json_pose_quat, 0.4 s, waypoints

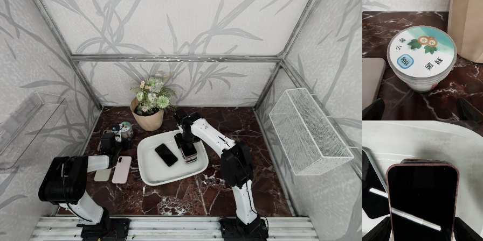R 379 -54 100, 16 6 -99, 36 -93 0, 72. L 434 317 56, 84 2 -55, 2 -100 0, 88. Camera -60 -28 847, 62 0 -78, 0 -100 0
{"right": {"position": [0.379, -0.054, 0.100], "rotation": [0.016, -0.980, -0.180, -0.085], "gripper": 0.072}, "left": {"position": [0.434, 0.317, 0.056], "rotation": [0.006, -0.880, -0.010, -0.475], "gripper": 0.088}}

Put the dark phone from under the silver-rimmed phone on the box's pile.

{"right": {"position": [0.378, -0.054, 0.085], "rotation": [0.017, -0.981, -0.180, -0.075], "gripper": 0.056}, "left": {"rotation": [0.006, -0.880, -0.010, -0.476]}}
